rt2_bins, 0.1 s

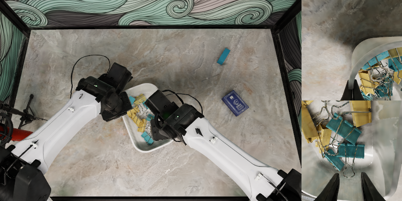R 271 -37 65, 3 18 -98, 16 -97 -18, 31. L 345 107 62, 5 -11 -99, 38 -92 12, 3. Camera 166 -4 753, 30 1 -95, 0 -100 -1

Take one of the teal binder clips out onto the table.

0 128 129 126 128 128 128 173 128 128 128 128 128 128 255
